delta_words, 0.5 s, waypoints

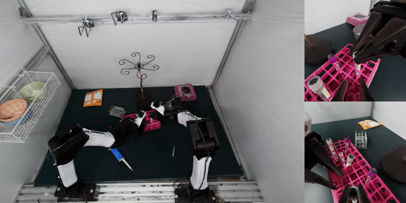R -13 761 524, -90 38 21, 24 3 97, 15. L -54 783 492, 60 38 70, 75 2 -66, 23. Camera 876, -1 77 64, 100 1 0

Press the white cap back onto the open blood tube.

R right 2 down 3 near 2 tipnear 1 tipright 1 close 15 L right 5 up 16 near 4 tipaway 2 cw 1 tipright 2 open 1
